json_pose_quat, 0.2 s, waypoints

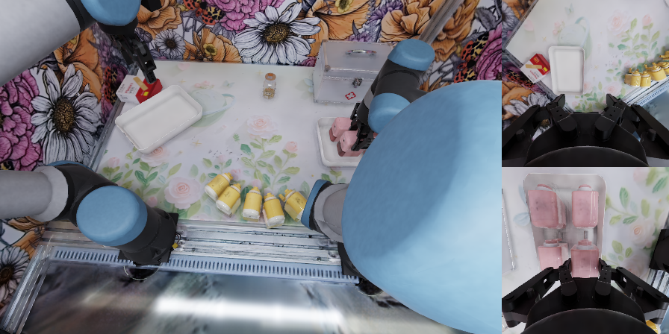R 309 -281 104, 0 0 -100, -100 -7 0, 51. L 330 304 304, -1 3 -100, -66 -75 -1, 85. Camera -120 10 689, 47 3 -88, 7 -100 0
{"right": {"position": [0.309, -0.281, 0.104], "rotation": [0.001, -0.732, 0.682, 0.001], "gripper": 0.051}, "left": {"position": [0.330, 0.304, 0.304], "rotation": [0.011, -0.935, 0.354, 0.010], "gripper": 0.085}}

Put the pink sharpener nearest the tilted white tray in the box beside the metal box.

{"right": {"position": [0.308, -0.280, 0.095], "rotation": [0.000, -0.732, 0.681, 0.002], "gripper": 0.011}}
